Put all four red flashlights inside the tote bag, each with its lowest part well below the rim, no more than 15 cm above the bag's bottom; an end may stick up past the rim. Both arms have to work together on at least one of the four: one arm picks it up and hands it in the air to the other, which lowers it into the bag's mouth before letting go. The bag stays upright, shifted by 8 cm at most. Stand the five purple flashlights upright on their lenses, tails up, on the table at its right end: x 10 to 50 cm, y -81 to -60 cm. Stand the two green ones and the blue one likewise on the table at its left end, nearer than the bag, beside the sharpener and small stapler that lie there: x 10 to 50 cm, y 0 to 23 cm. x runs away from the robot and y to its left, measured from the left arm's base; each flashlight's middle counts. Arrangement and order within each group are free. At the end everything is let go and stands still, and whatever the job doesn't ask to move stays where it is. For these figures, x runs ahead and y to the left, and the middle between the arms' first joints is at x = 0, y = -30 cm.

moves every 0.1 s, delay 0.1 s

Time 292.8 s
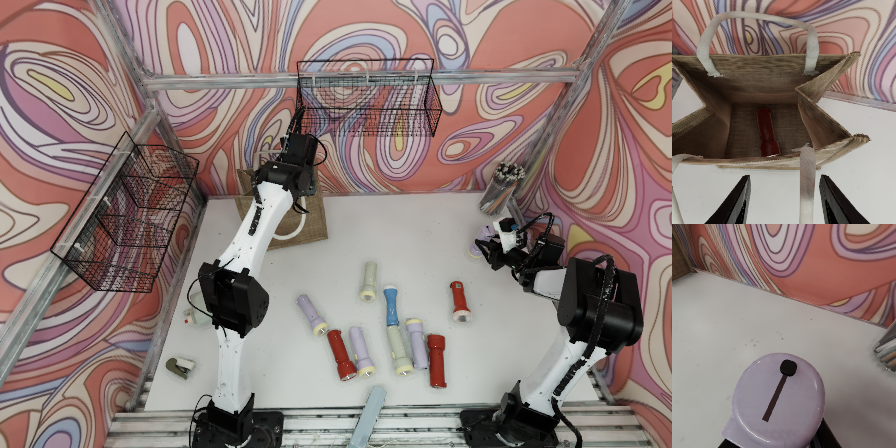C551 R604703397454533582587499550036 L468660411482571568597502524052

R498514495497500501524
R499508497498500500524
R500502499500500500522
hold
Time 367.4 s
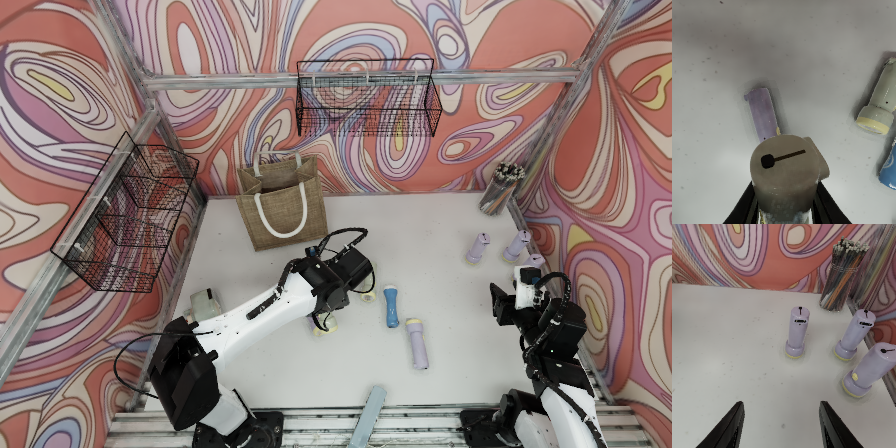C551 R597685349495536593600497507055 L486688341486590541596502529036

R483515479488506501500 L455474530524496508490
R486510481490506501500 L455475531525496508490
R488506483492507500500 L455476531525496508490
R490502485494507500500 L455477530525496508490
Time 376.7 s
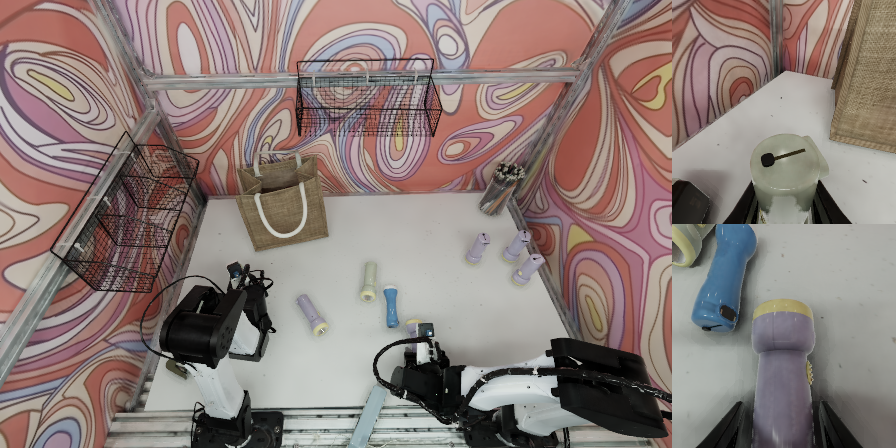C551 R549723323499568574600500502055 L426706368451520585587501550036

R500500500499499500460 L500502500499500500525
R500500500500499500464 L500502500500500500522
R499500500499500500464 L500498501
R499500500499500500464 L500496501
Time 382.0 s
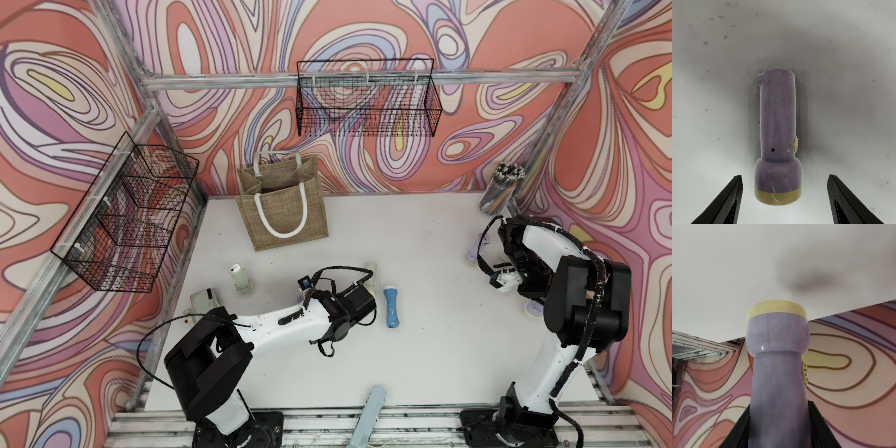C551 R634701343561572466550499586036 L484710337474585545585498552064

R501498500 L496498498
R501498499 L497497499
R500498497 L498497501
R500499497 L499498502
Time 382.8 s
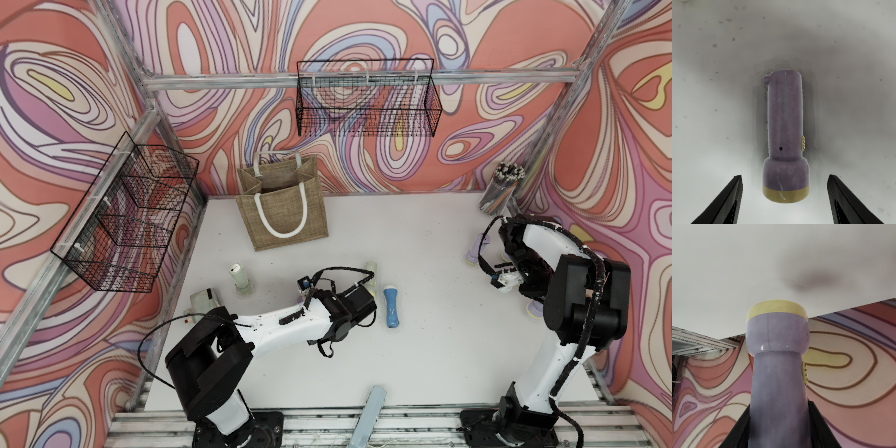C551 R635701343561571464550500586036 L483710336472585544586501552064

hold
hold
R500511501 L502515498500499499500
R500521501 L504529496
R500527500 L503538495
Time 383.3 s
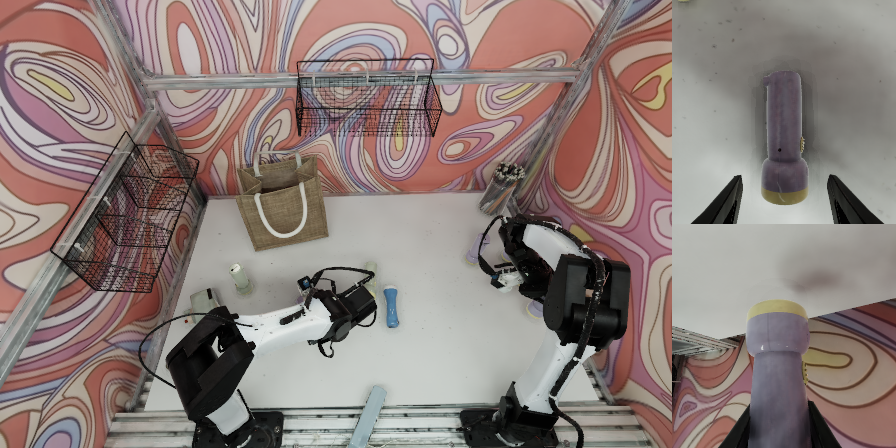C551 R635701343561571464550500586036 L483711336472585545585501552064

R499530500 L502539495
R500523501 L503527499
R500517502 L504517501501499497500
R500511502 L503509501501499497500
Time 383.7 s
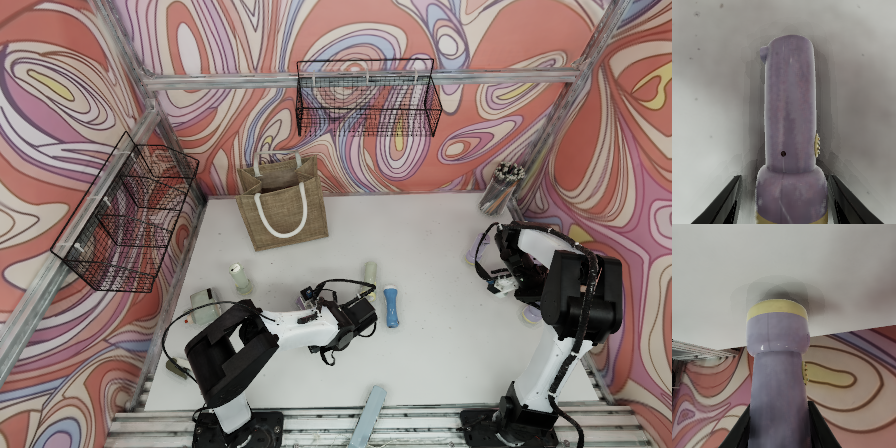C551 R635708343561570463550502586036 L483721335470585544585503553064

R500508500 L501506499
R499507499 L499505498
R499507499 L498505497
R499506498 L498505496
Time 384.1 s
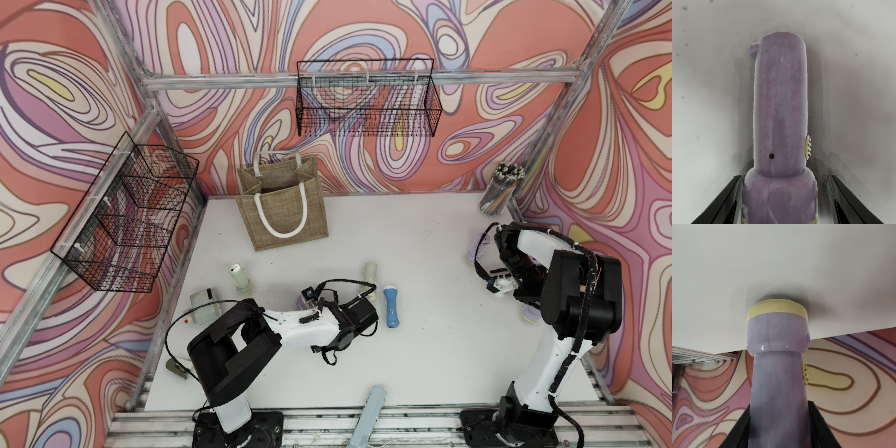C551 R635709344561571464550500586036 L485722336472585545585500553064

R499506498 L497505496
R499506498500500500524 L498505496499500501460
R498506499501500501524 L499503498499500500460
R497505500501500502522 L500502499500500500460
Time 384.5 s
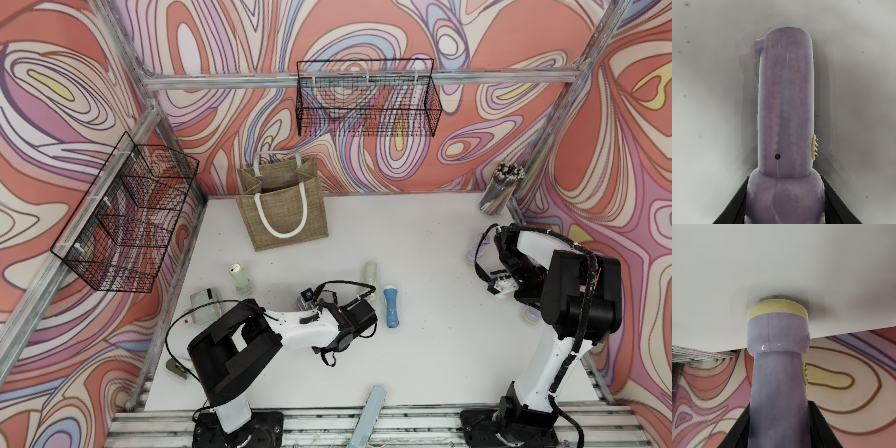C551 R635709343562570464550500587048 L484723335471585545585501553045

R497502502 L500502499499500500460
R498500502 L500502499499500500460
R499499501
R499499501
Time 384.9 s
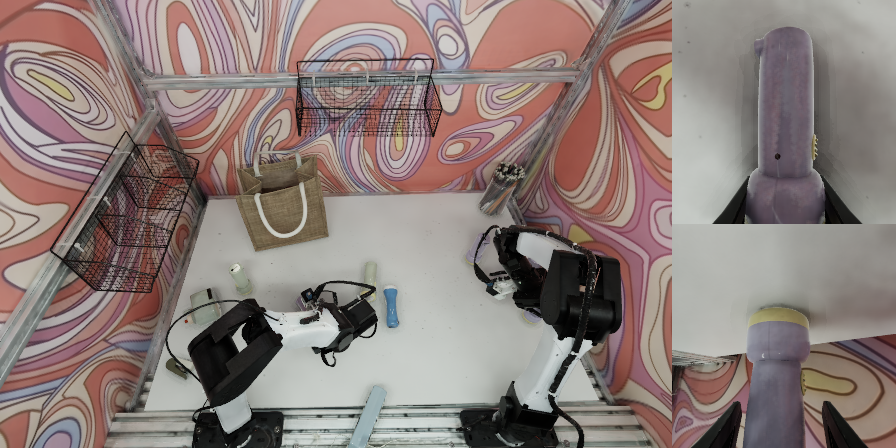C551 R635711343561571464550500587059 L484723335471585545585501553045

R493486505 L500487500500502499490
R487473509 L500472501500503499490
R475459513502498504500 L504460503502510496490
R464450513503495508500 L509449507506517494490
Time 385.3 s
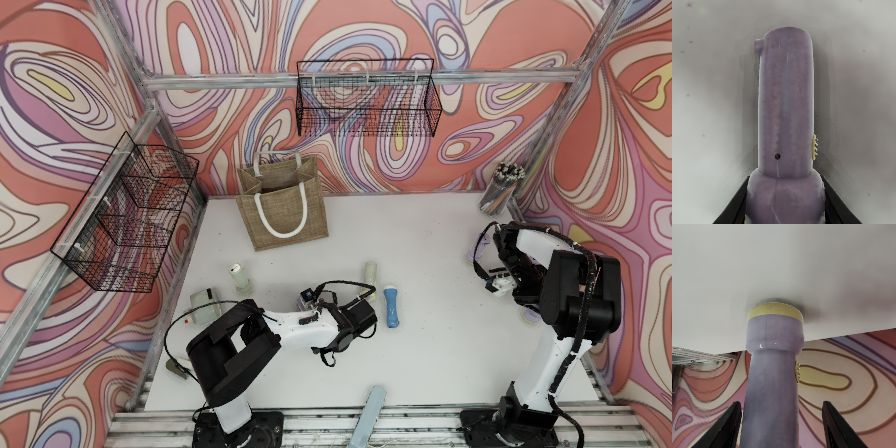C551 R633707346561572466549500587059 L484721334471585544585502552045

R458454506503493513500 L516452511508521492490
R457457501504491516500 L516463510508523493490
R467467496503493514500 L513478508506519496490
R466472497502491515500 L516482509507521495490
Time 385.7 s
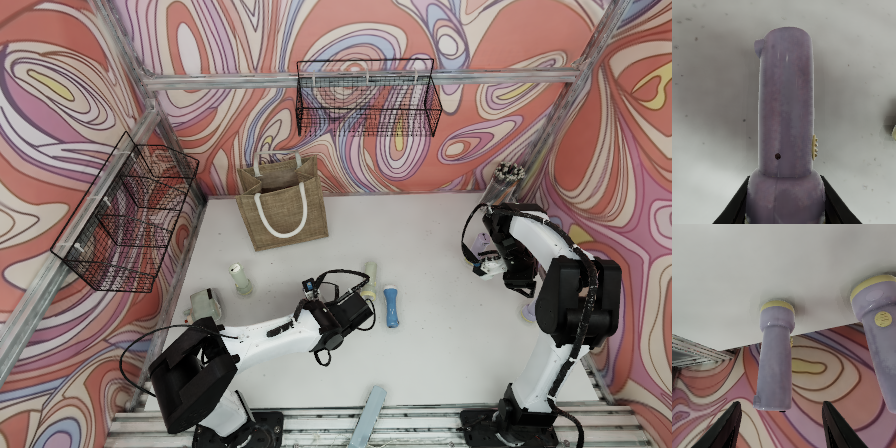C551 R621696351555580475542499591059 L487710336486584552593493536045

R463475500503488517500 L521479513508523493490
R471480501503490513500 L519479513508518492490
R468477502505488514500 L523476516510519490490
R466475504506487516500 L526476516511521489490
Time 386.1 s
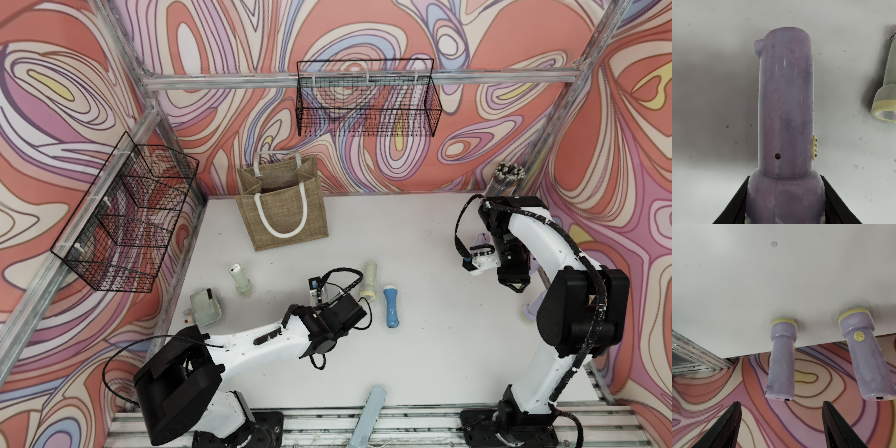C551 R612691352545588482532502595059 L490709336499583555598490518045

R460473507507484518500 L528475517512524488490
R456470508508482519500 L532472519513525487490
R456471508507481519500 L535470520513526486490
R455471508507480519500 L537468520514527485490
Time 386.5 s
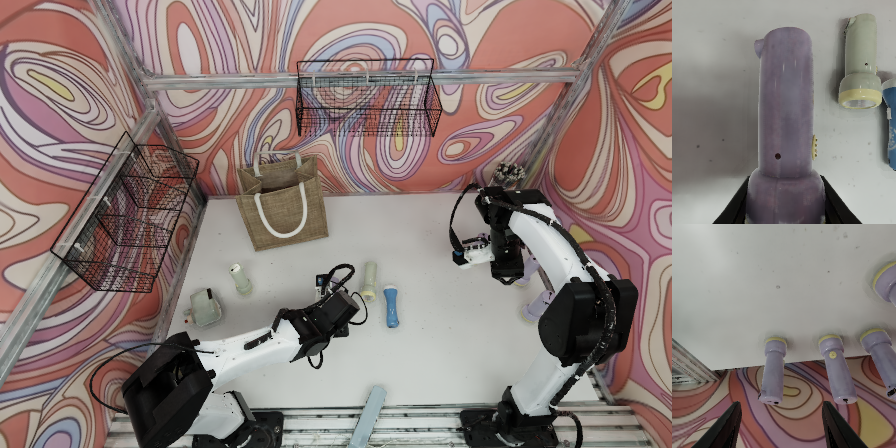C551 R601685355533594494517500599059 L494709338516581557598483497045

R455472508507479519500 L538467520514528485490
R455471508508479518500 L539465519515529484490
R454470508508479518500 L540463519516529484490
R454469509509479518500 L540465518516529484490
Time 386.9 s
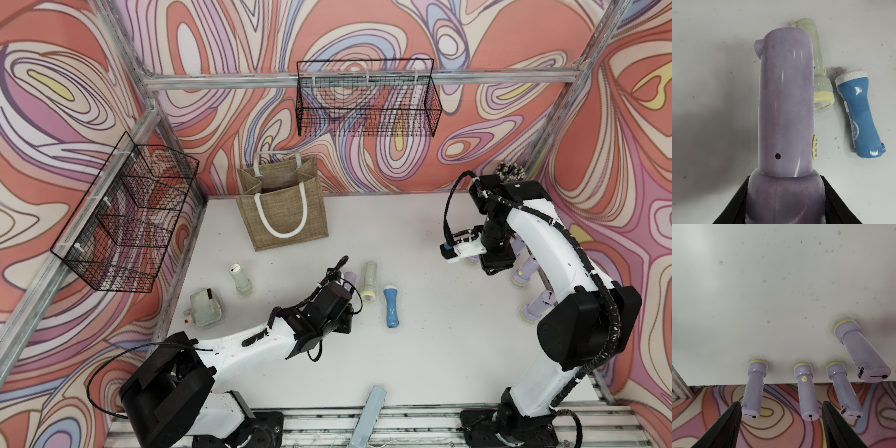C551 R588679359517599505497496600059 L502707342537576554593475473045

R453470509509478518500 L539467518516529484490
R453472508508478518500 L539468517516530484490
R452473507508477517500 L539465517516530484490
R451475507508477517500 L541461517517530483490
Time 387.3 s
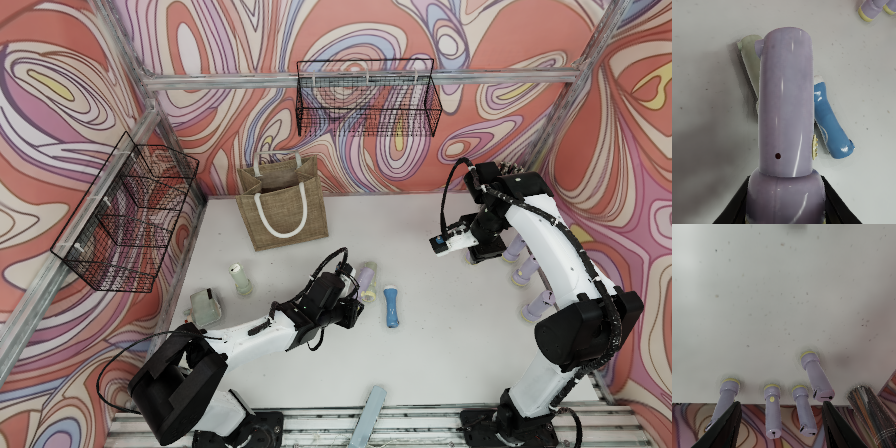C551 R576671363499599515478485596059 L509706345556569546581468450045

R450481506507477517500 L543455518518530482490
R449485506506476517500 L544450520520530480490
R449492505505477516500 L543450520520529480490
R449496504505478515500 L540452518520528481490
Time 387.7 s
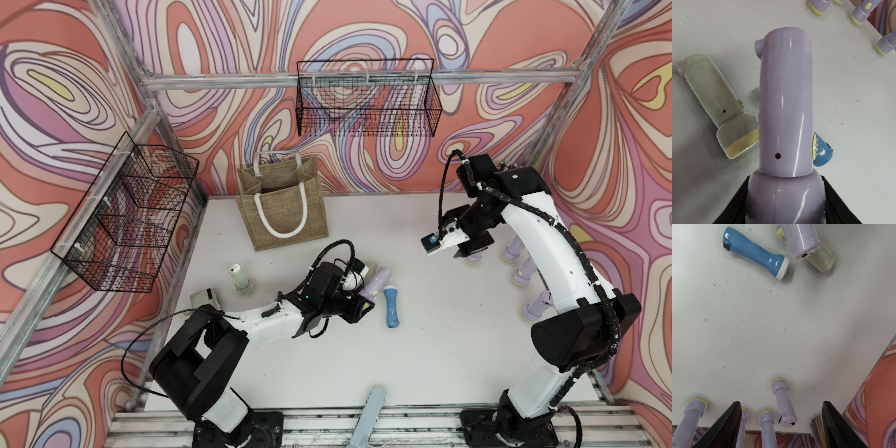C551 R563666363482597517460477588059 L517705348572561533562464431045

R462497503504484512500 L530456514517521484490
R469505501502488510500 L525458512516518486490
R475512499500491508500 L522460511515515487490
R477516497499492506500 L521462513514514487490
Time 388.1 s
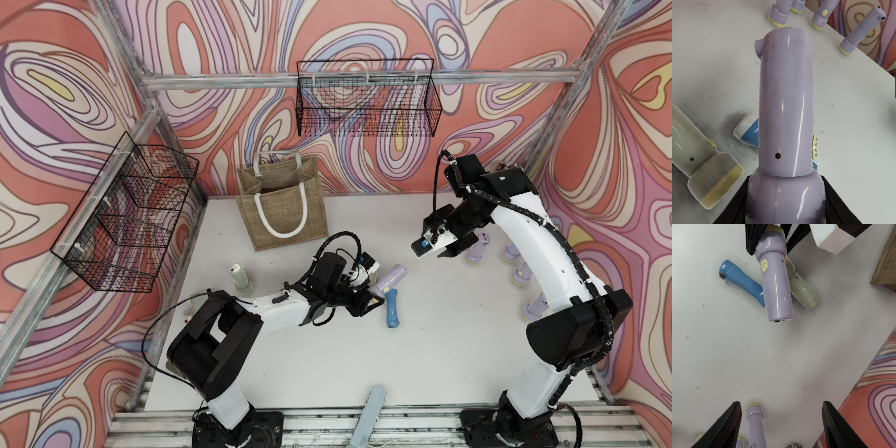C551 R553667363470594515449471581059 L524703350582553522546463419045

R480510498500494506500 L517465512513511489490
R484507499501496505500 L515466512513509489490
R487506499501498505500 L514466512513508489490
R489506497501498504500 L514467513512508490490
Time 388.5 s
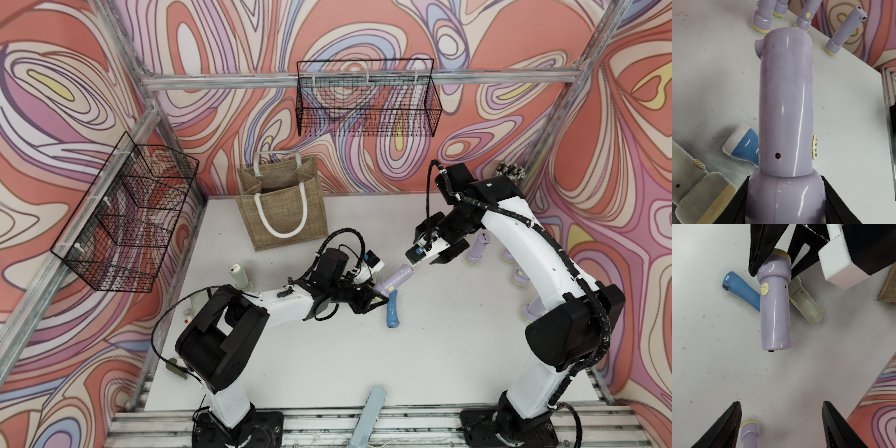C551 R550672362468594511445472579059 L527702350585550516538463415045

R489503497501498504500 L514467513512507490490
R490500497502498504500 L513466513512507490490
R491499497502499504500 L512468512512507490490
R491500496502499504500 L512469512511507490490
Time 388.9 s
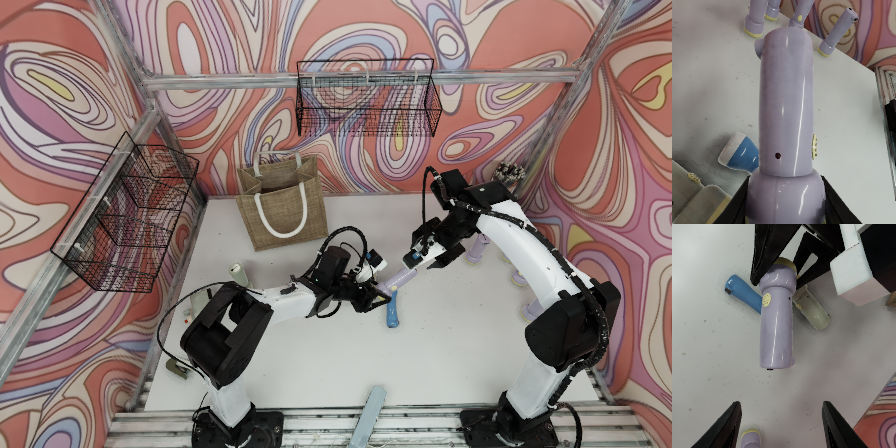C551 R549676361468594508444474579059 L529702350587548513533464413045

R492496497502499504500 L511469512511506491490
R492492498503499504500 L510468512511504491490
R492489499503500504500 L509468512511504491490
R493489499503500504500 L508469511511503491490
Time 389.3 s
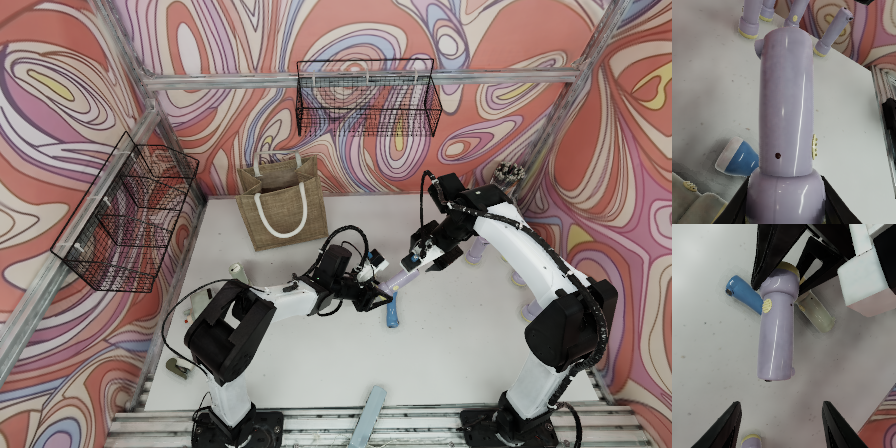C551 R548678360468595507444475579059 L530702351587547511531464412045

R493489498503500504500 L508469511511503491490
R493489499503500504500 L508469511511503491490
R494490499503500504500 L506472510509503493490
R496493499502500503500 L504478508507502495490
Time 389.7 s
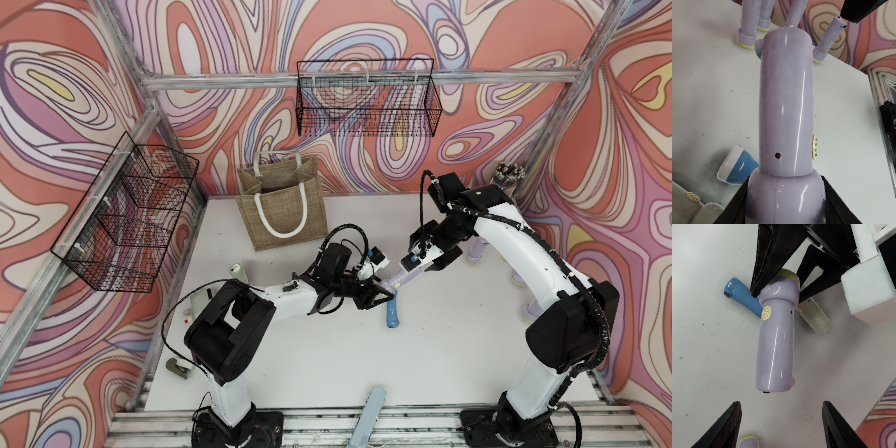C551 R547677360467594508443473578059 L531699352589543512528466410045

R498497500 L502487504504501497490
L500494500
R500502500 L500497498
R500502500 L499498499
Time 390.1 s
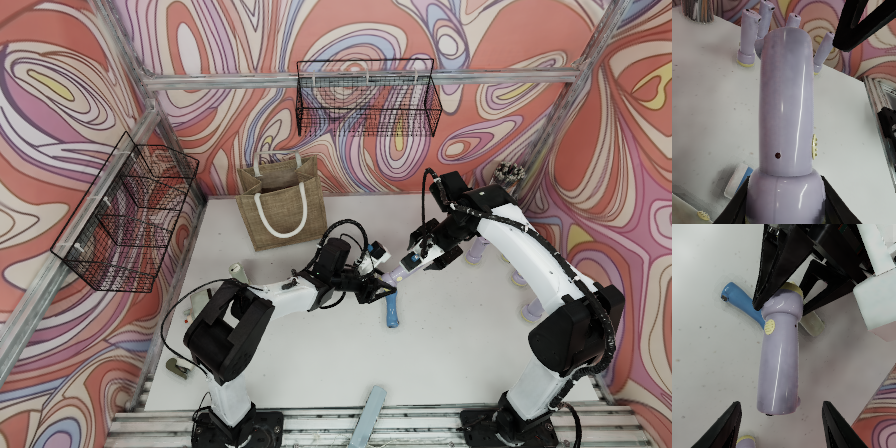C551 R546675360465593510444471577059 L532695354591539512526470408045

R500502500 L499498499
R500502500 L499498499
R500502500 L499499499
R501502500
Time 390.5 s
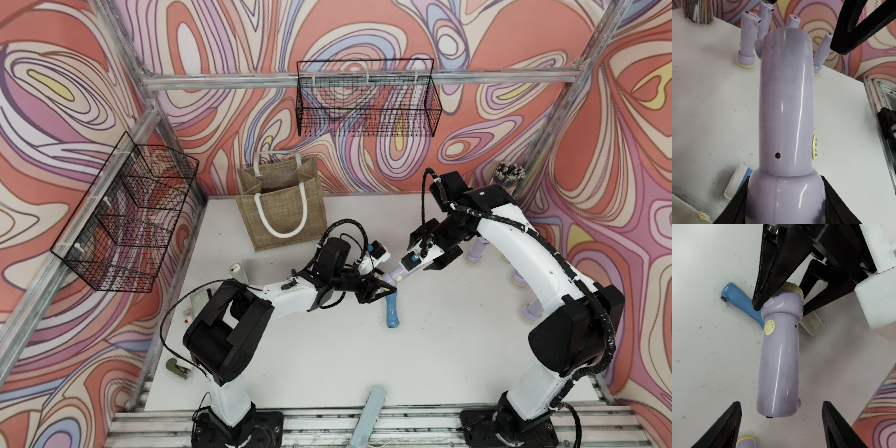C551 R546675360465593510444471578059 L532694354591539512525470408045

R501502500 L499502499
R500502500 L499503499
R500502500 L499503499
R500502500 L499503499
R500502500 L499503499
R501502500 L499503499
R500502500 L499503499
L499503499
L499503499
L499502499
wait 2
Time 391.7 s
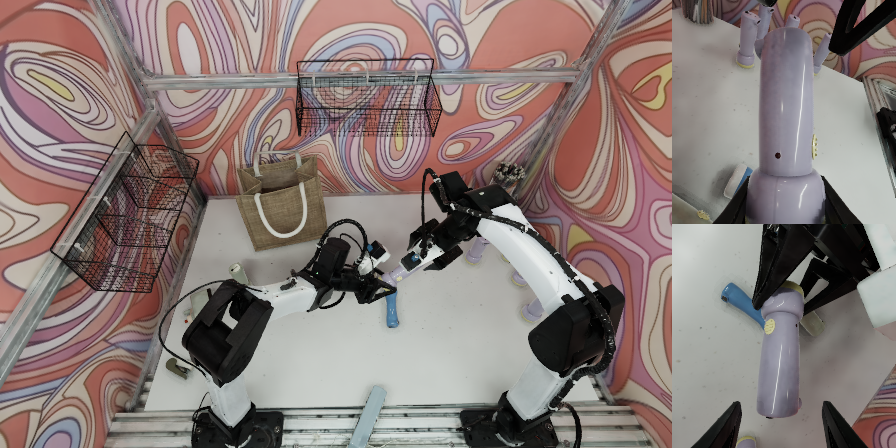C551 R546675360465593510444471578059 L532694354591539512525470408045

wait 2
R494514498501501500500
R487528497501503500500
R488523497502503501500
R489512506506503502500
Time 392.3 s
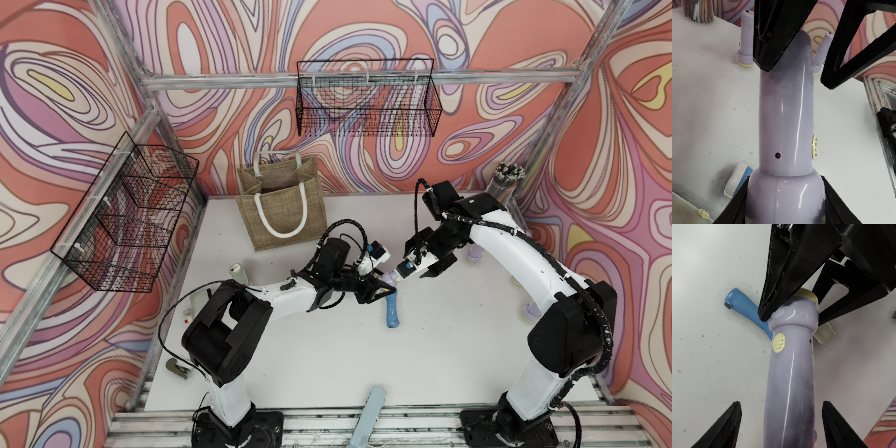C551 R544684357466594505444475579059 L531694354591540512526470408045

R491507512508503502500
R493505511507503502500 L501498501
R494503509506502501500
R497497508506502501500
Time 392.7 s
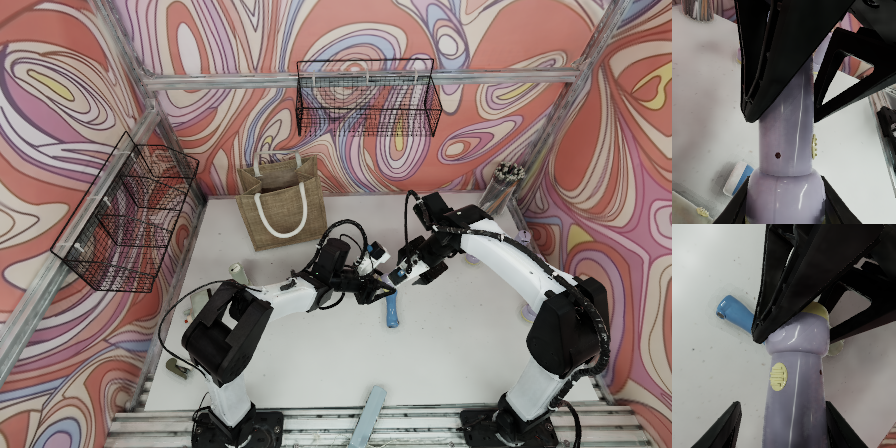C551 R541690358465594507445474579059 L531695354591540512526470408045

R500495507505502501500 L501499501
R501494505504501500500
R502493504503501500500
R502492504503501500500
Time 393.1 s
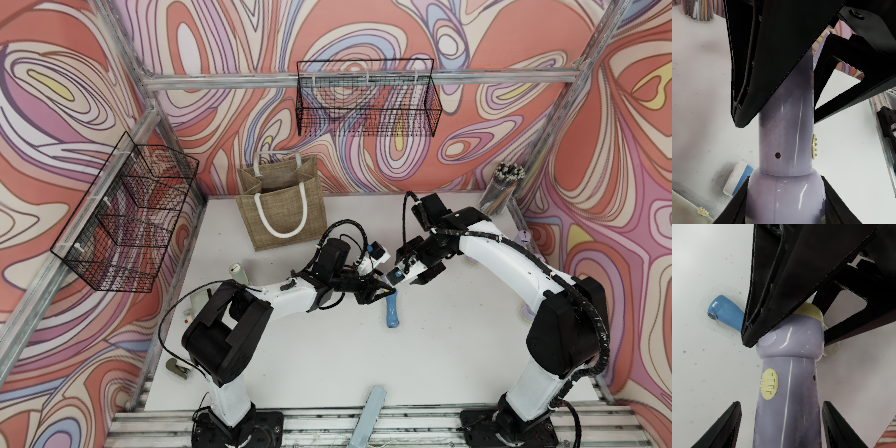C551 R540691359465593508445472579059 L531695354591540512526470408045

R502492504503501500500
R501492504503501500460
R501493503503501501460
R501493502503501501460
R501494501502501500465
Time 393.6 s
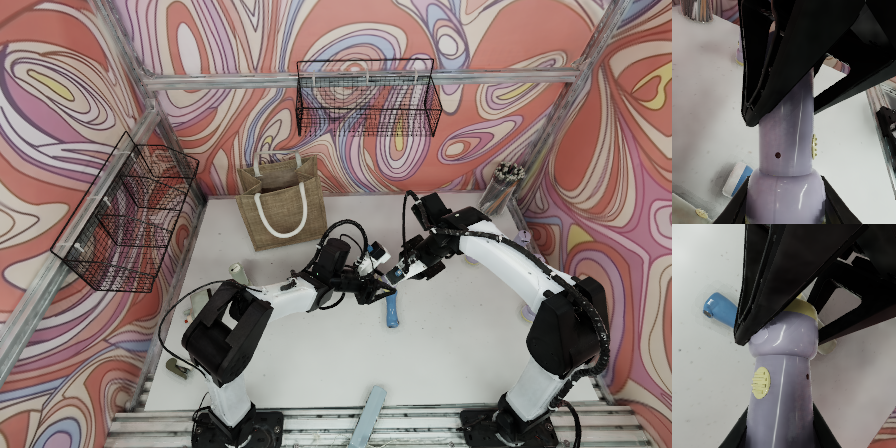C551 R540690360465593510445471579036 L532694353591540512525470408045

R501495500501501500465
R501496500500501501465
R500497500 L499501501499500501521
R500497500 L499502500499500501521
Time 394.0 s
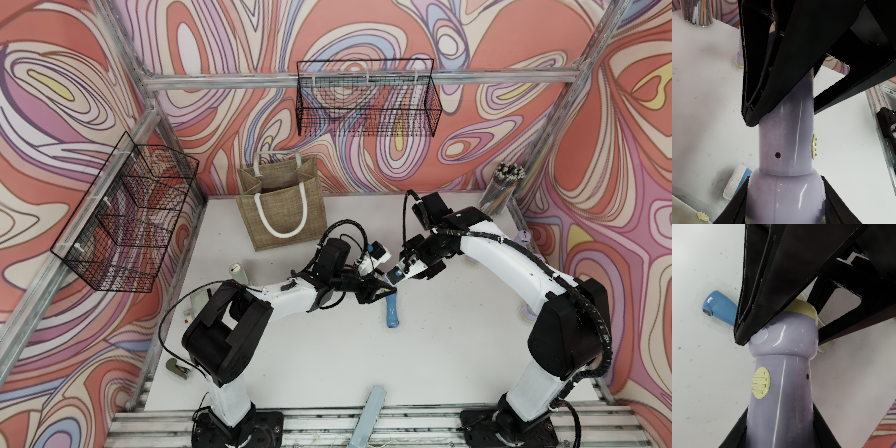C551 R540690360465593511446470578036 L532694354591539512525471408046

R499497500 L499502501499500501519
hold
hold
L500502500
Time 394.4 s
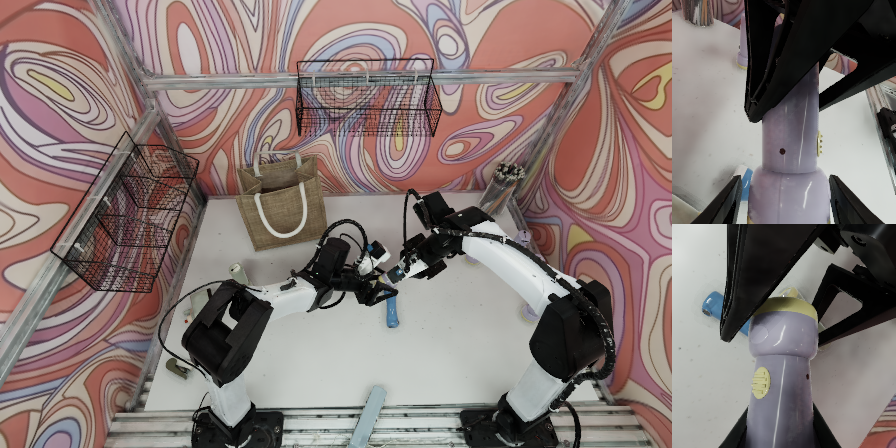C551 R540689360465593512447469579036 L532694354591539513525471408064

L486497497499499501500
L473491495499498501500
R504487499500499499490 L466488492499491503500
R509474497 L466491487499486506500
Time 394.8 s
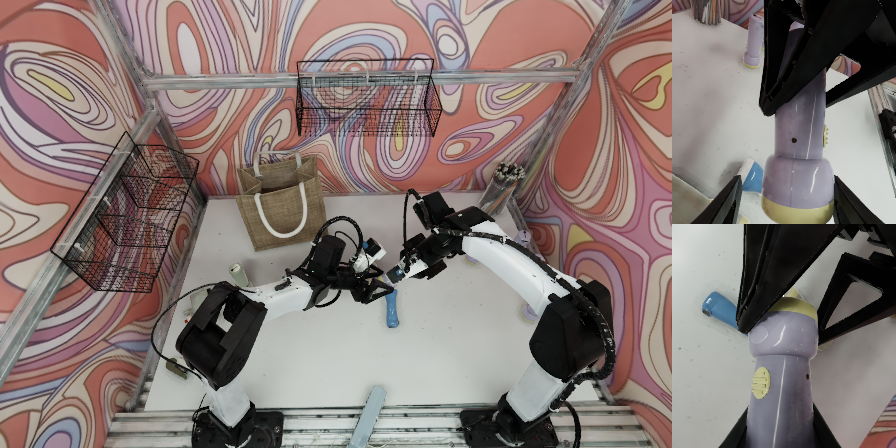C551 R540688360465593512447469579036 L527691355590540516529470409064

R522468498501502492490 L480503486497483509500
R534471497502504486490 L490514490496480510500
R534481495501504485490 L497520493495483509500
R542494496501505481490 L499525493494481510500
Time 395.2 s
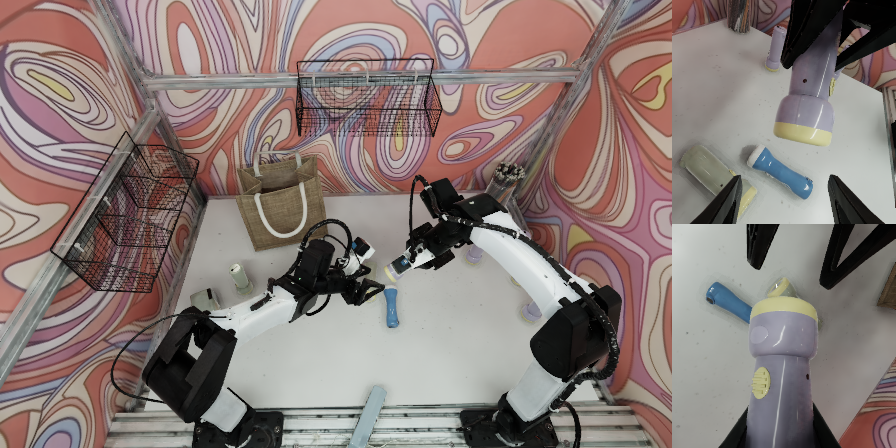C551 R544678361469594516448469580036 L521687352585543530544474414065

R548503499502506478490 L500522496495478510500
R542506501502505480490 L499517497497481508500
R544508503503505479490 L500516496497480508500
R547511504504506478490 L499518498497478509500
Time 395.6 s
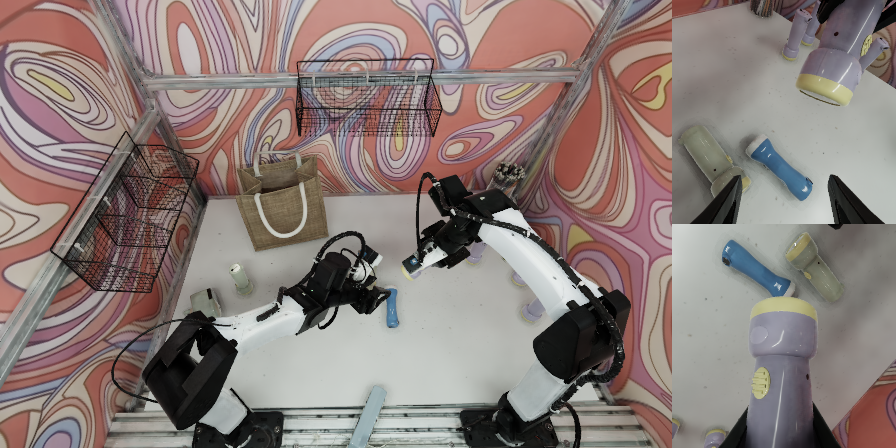C551 R555678361485597519449476582036 L524690350576551541559475423065

R545511503503505480490 L498517499498480508500
R548514504503505479490 L502517498498480508500
R549514506504505478490 L503516501499478508500
R546513506504505479490 L503516502499479508500
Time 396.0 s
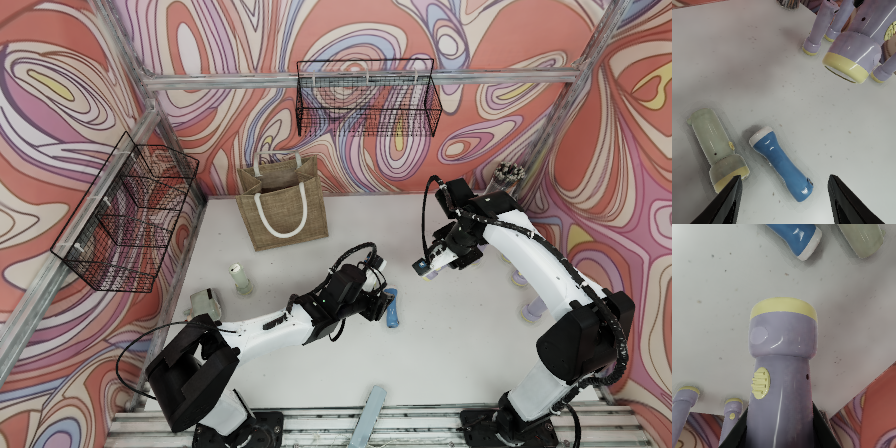C551 R567681362502598521451483585036 L526693348564557552572479434065

R547513508505505478490 L504517501498479508500
R549512510505505478490 L502518502498478509500
R547511509505504479490 L501518502498479509500
R549511509505505478490 L502519499499479509495
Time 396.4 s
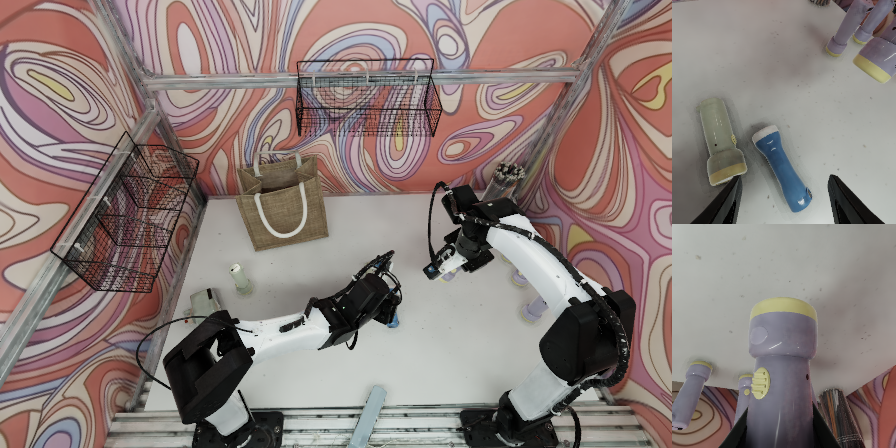C551 R579685364520596522454489588036 L529695348550561562584483448065

R550512509505505477490 L500521499499478510495
R548511509505504478490 L500521499499479510500
R549511509505504477490 L499522498499479510500
R549511510505504477490 L497523497499479510500
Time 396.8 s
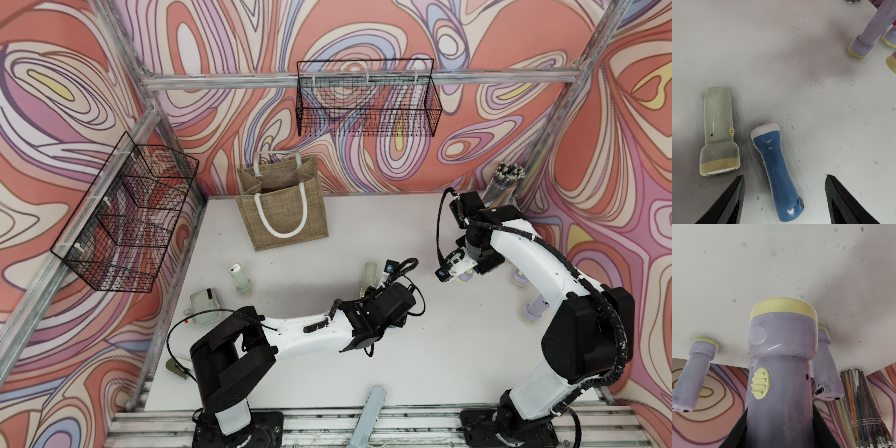C551 R592690366536590523458494591036 L533698347535564568592488464060

R542510508505504479490 L496521497499482510500
R538510508504504481490 L494522496499483510494
R533510507503503482490 L492522497499485510494
R531511506502502483490 L492521497500486509500
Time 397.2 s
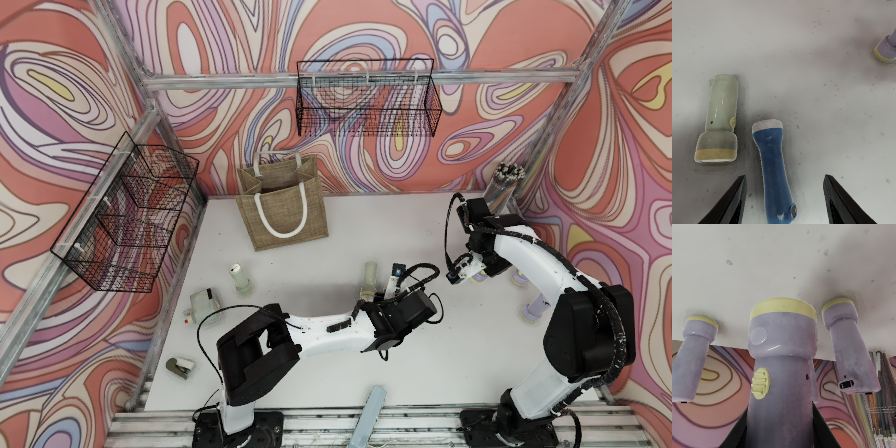C551 R603693367550583525462495592036 L536702347521567572597492479056

R525511504500502485490 L492519496500490508500
R521512503499501487490 L492519495500492508500
R518513502499501488490 L493518496501493508500
R518515500498501488490 L494518496501494507500
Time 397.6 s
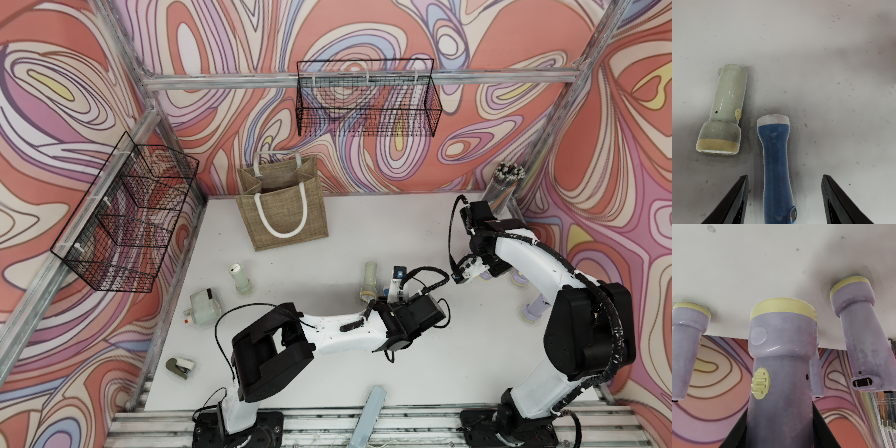C551 R608694369556578526464495593036 L536704347513568572599495488055

R517515499498502489490 L494518496501494507500
R516513500498502489490 L494516496501495507500
R515513499498502490490 L495516497501495507500
R514514498497501490490 L495517497501496507500
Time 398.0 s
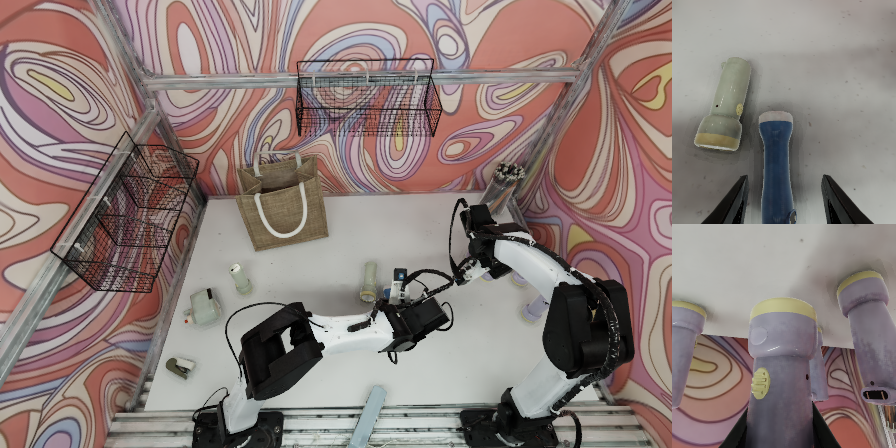C551 R610697370560576527465495593036 L536707346508568573600496492055

R512513497497501490490 L494517496501497507500
R511511497496501491490 L493515496501498507500
R510509497497501492490 L494512496501498506500
R509507497497501492490 L494511496501499506500
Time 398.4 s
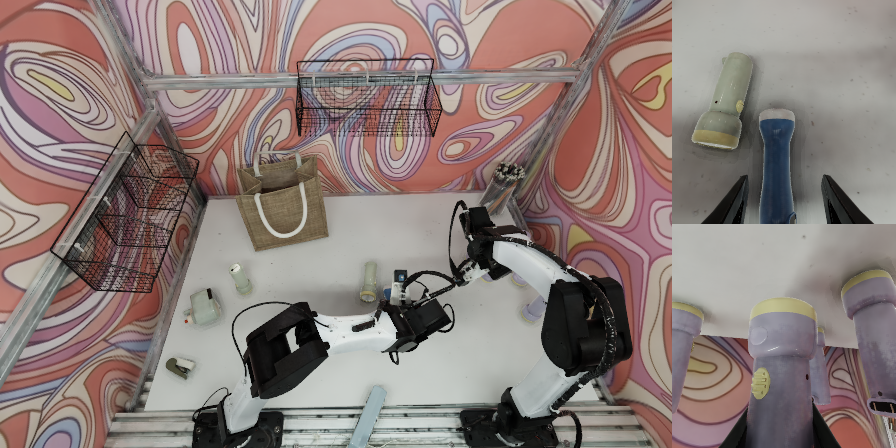C551 R611699370561574526465495594036 L536708346506569572600497495055

R509507496497500492490 L495511496501499506500
R509507496496500493490 L495511496501499506500
R508506496496500494490 L495509497501499506500
R506503498498500495490 L496505498501499504500
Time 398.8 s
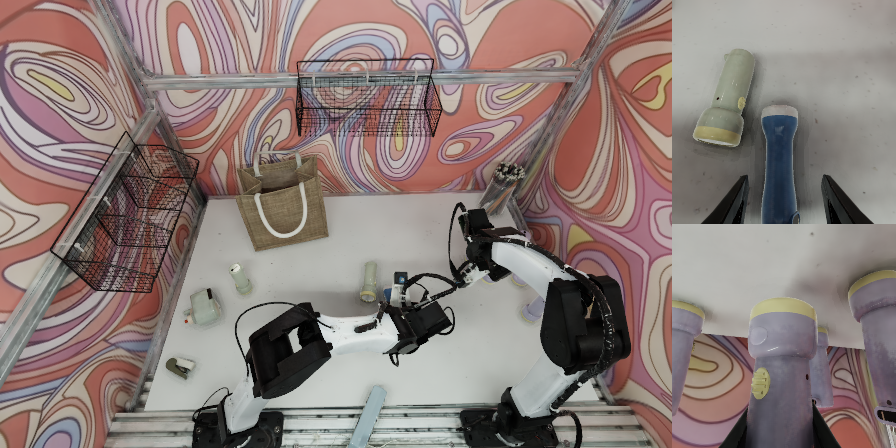C551 R612700370564573525465498594036 L535710346504569573600500495055

R504500498499500497490 L497501500
R503499499
R501499500
hold
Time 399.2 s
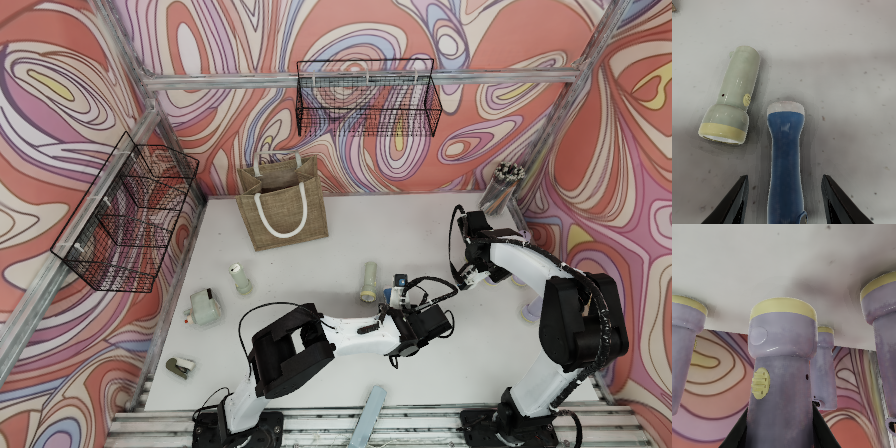C551 R613700369566571524465501594036 L534711345501568573600503496055

hold
hold
R499509500 L502510499
R499516501501500499490 L502518499500498499500
R499521500 L502524498
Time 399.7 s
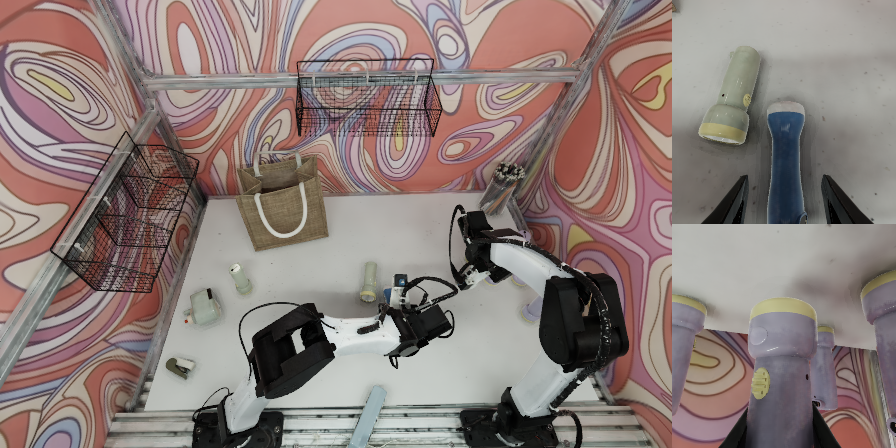C551 R613701369567571524465500594036 L535712345501568573600503496055

R499518501 L501521498
R498513502 L501517499
R498509503 L499515500
R498510502 L497517500
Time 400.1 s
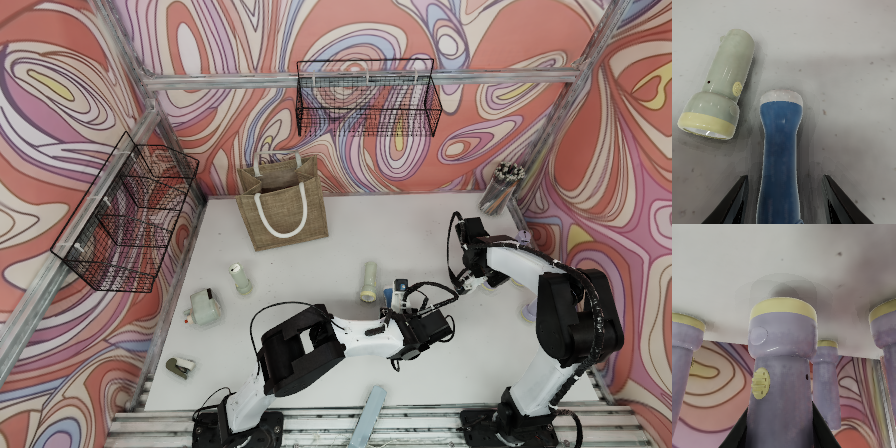C551 R614706369567570524465501594036 L536717345501568573600502498055

R499511501 L496518499
R499510501 L495518499
R498508501 L495516499
R498508500 L495515499
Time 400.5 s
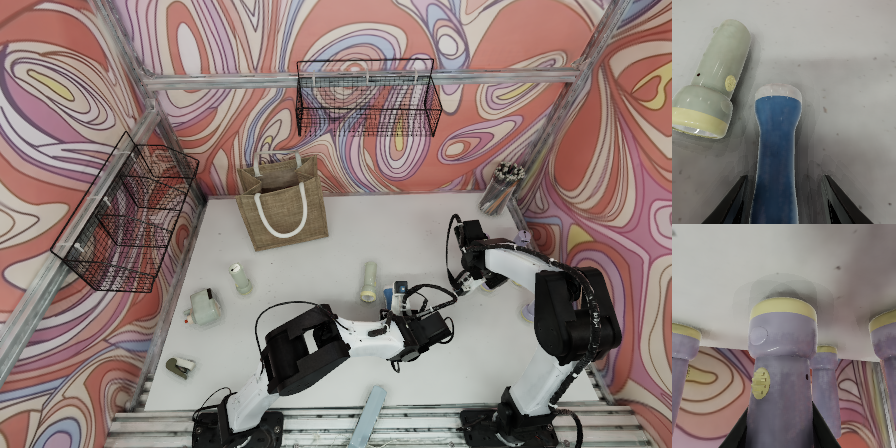C551 R614709369567570524466501594036 L536720345501568574600501498055

R498508500 L495515500
R499507499 L495513500
R499505500 L494511499
R498504499 L493509499
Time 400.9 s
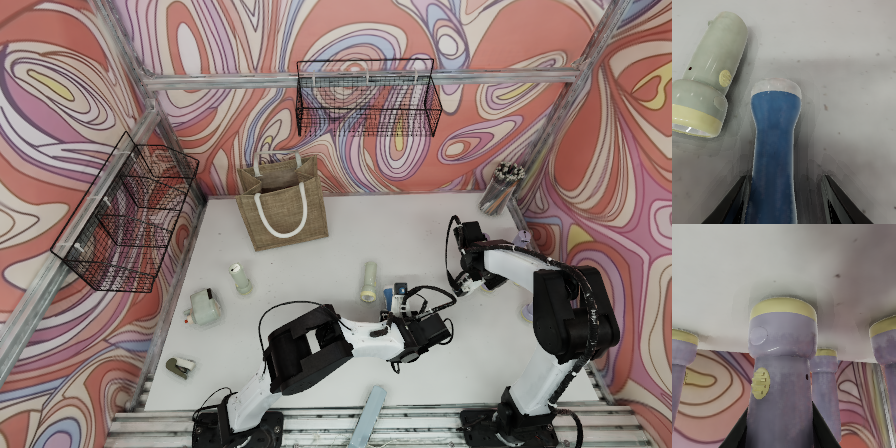C551 R614710369567570525466500594036 L537722345501567574600500498055

R498504499 L493509499
R498504499 L493509499
R498504499 L493508499
R498504498 L494507499
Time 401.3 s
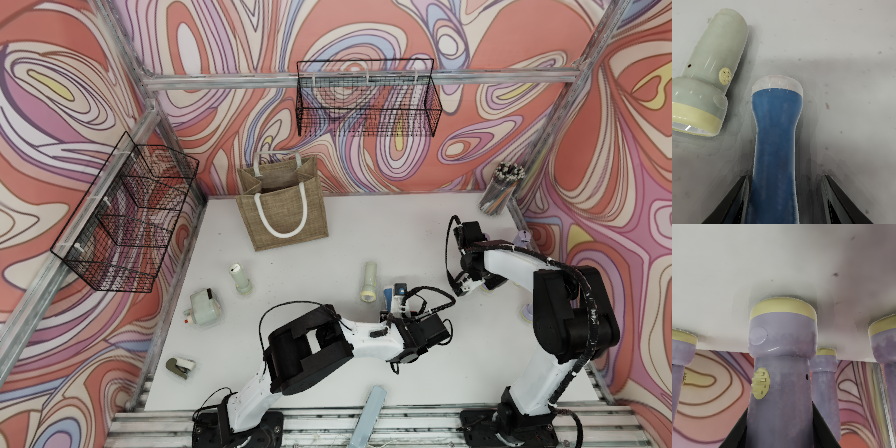C551 R614710370568569525466500594036 L536722345501568574600501498055

R499504498 L497504500
R499504498 L499502500
R498504498
R498504498
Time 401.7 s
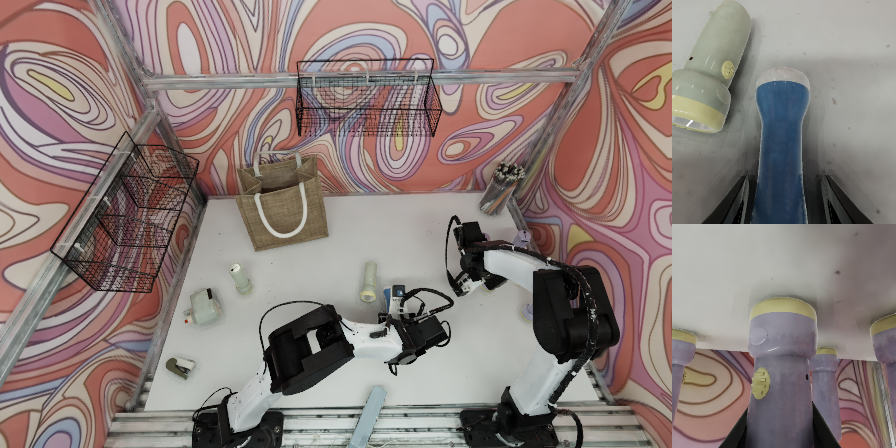C551 R614710370568569525466500594036 L535724345501568574600501498055

R498504498
R498504498
R498504499
R498503499
R498503499
R498503499499500501525 L500500500500499501460
R498503499499500501525 L500500500500499501460
R499502499499500501522 L500500500500500501465
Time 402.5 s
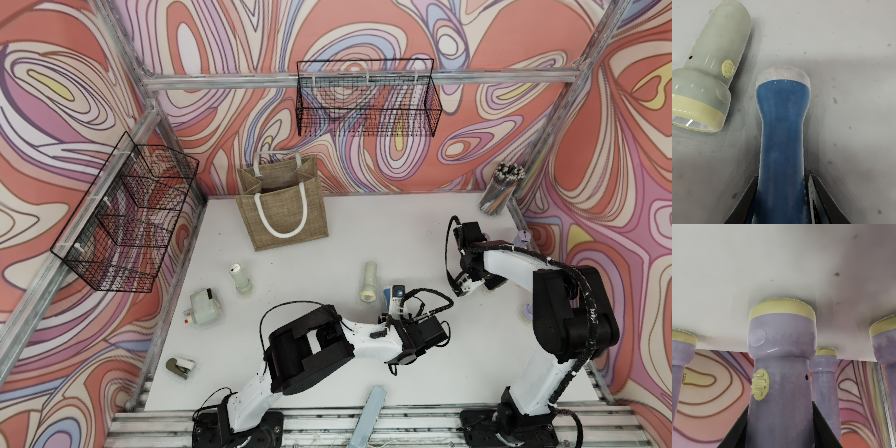C551 R614711369568570524466500594048 L535724345500568574600502498034

R500495502 L501500500499500500468
R501490504503500499500 L501499500499500500468
R501490504503500499500 L501499500499500500468
R494478501504502500500 L501485499
